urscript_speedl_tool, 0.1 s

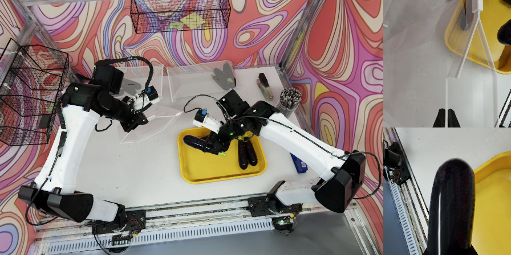R 35 659 306, -64 76 -12, 34 42 84, 28. L -175 586 370, 41 88 24, 52 -1 -86, 1. Camera 865, -2 86 50, 100 3 0

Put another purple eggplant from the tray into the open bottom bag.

speedl(in_tool([0.066, -0.118, -0.018, -0.01, 0.08, 0.67]), a=5) # right
rq_move(206) # right
speedl(in_tool([0.000, 0.000, 0.000, 0.00, 0.00, 0.00]), a=5) # left
rq_move(255) # left
